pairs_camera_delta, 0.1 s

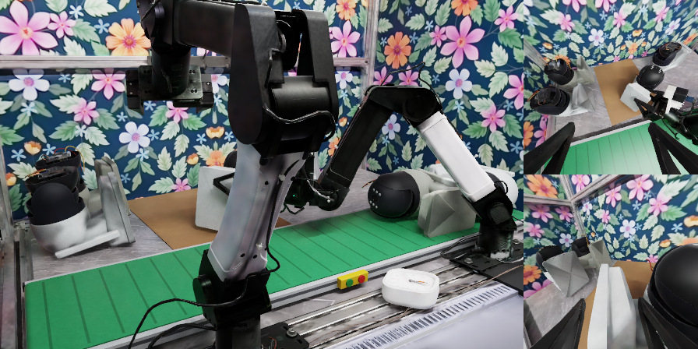R -79 16 997, -89 -12 45, 46 -6 89, 70. L -170 -126 798, -20 34 92, 97 -6 24, 96. Camera 411, 1 -96 -27

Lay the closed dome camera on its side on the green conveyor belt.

R: position x=-4 y=-6 z=+2 rotation rx=+0.1 ry=-0.7 rz=+0.6 grip=+1 | L: rotation rx=+0.0 ry=-0.1 rz=+0.0 grip=+1
